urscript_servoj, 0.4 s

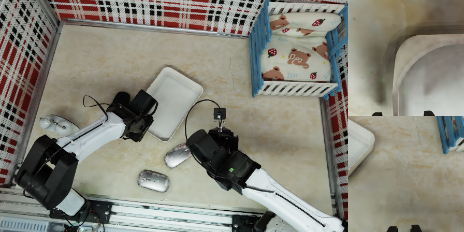R joints 54 77 57 -42 43 36, 274 -126 170, 75 -13 -65, 0 -98 20, 10. L joints -30 99 59 -36 0 -92, 302 134 28, 20 -10 -97, 86 -46 23, 33. Camera 36 7 919, 34 2 -94, 10 -100 2
servoj([0.9423, 1.3500, 0.9946, -0.7277, 0.7459, 0.6322]) # right
rq_move(226) # right
servoj([-0.5156, 1.7322, 1.0307, -0.6358, -0.0083, -1.6037]) # left
rq_move(156) # left

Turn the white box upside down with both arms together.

servoj([0.9423, 1.3500, 0.9946, -0.7277, 0.7474, 0.6322]) # right
rq_move(228) # right
servoj([-0.5163, 1.7372, 1.0288, -0.6497, -0.0013, -1.6024]) # left
rq_move(155) # left
